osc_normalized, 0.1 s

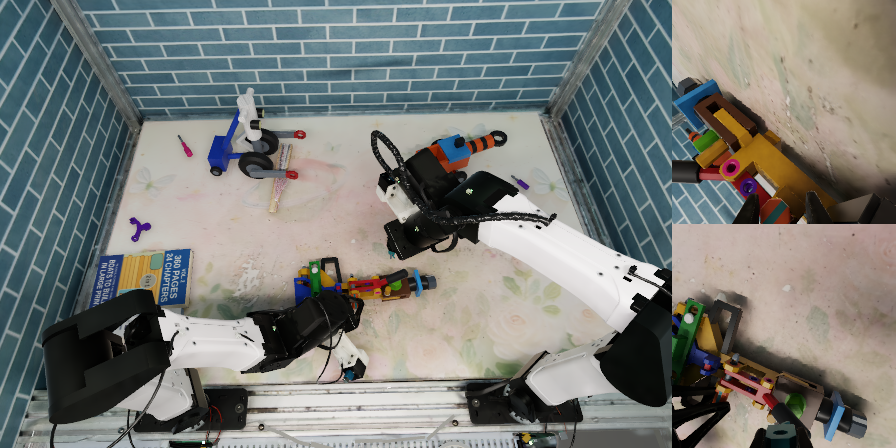R 258 -78 157, 23 32 -92, 47 -86 -18, 16. L 179 0 43, 52 -57 -64, -6 72 -69, 28. Camera -100 31 833, 51 0 -86, -2 -100 -1

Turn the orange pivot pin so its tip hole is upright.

[0.000, 0.000, 0.000, 0.000, 0.000, 0.000, 1.00, -0.013, 0.035, 0.045, -0.008, 0.012, -0.004, 0.36]
